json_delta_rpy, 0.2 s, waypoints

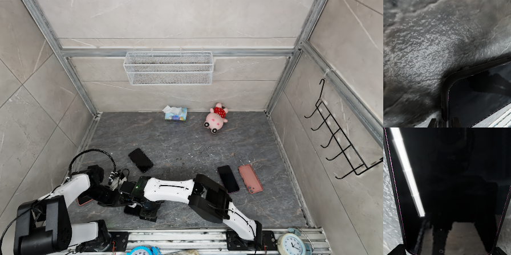R 119 106 25, -1 -1 -100, 98 -18 0, 69. L 145 254 26, -8 -50 -86, -15 -85 50, 13. Camera -117 -57 888, 64 -1 -77, -1 -100 0

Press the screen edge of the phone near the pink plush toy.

{"right": {"position": {"x": 0.5, "y": 0.9, "z": -11.2}, "rotation": {"roll": -0.2, "pitch": 0.0, "yaw": 0.0}, "grip": 0.75}, "left": {"position": {"x": -4.8, "y": -2.8, "z": -6.9}, "rotation": {"roll": 0.0, "pitch": 1.1, "yaw": 0.0}, "grip": 0.14}}
